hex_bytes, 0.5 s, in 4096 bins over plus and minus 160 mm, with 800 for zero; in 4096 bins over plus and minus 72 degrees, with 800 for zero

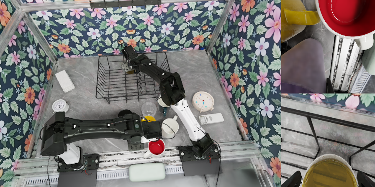R -84 805 727, -22 75 62, 95 1 33, 83. L -39 769 214, -3 99 10, 14 10 -98, 5. Camera 885, -1 85 53, 100 2 0

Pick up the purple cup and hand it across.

7FA7FD80480080080020D8B97772117DDA21762FFF
